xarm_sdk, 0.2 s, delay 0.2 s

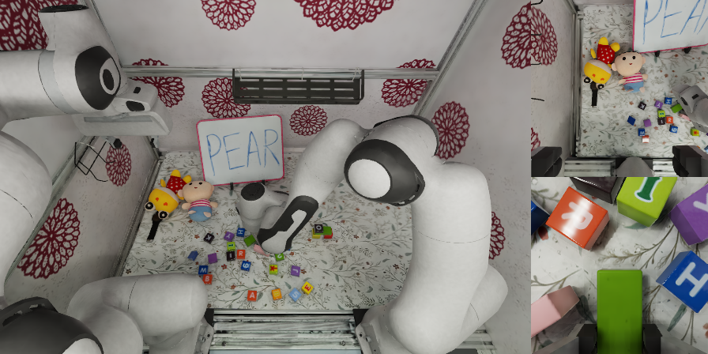R 306 93 19, 0 0 -100, 84 54 0, 29. L 331 374 466, 0 0 -100, 1 -100 0, 78. Camera -125 62 888, 64 -1 -77, 0 -100 0
right.set_servo_cartesian([306.3, 92.7, 19.4, -179.9, 0.2, 122.6])
right.set_gripper_position(313)
left.set_servo_cartesian([330.5, 373.8, 466.2, 179.9, 0.2, 0.8])
left.set_gripper_position(849)

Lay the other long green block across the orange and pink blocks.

right.set_servo_cartesian([317.2, 69.7, 70.0, -179.1, 0.2, 127.0])
right.set_gripper_position(202)
left.set_servo_cartesian([330.4, 373.7, 466.1, 180.0, 0.2, 0.8])
left.set_gripper_position(850)
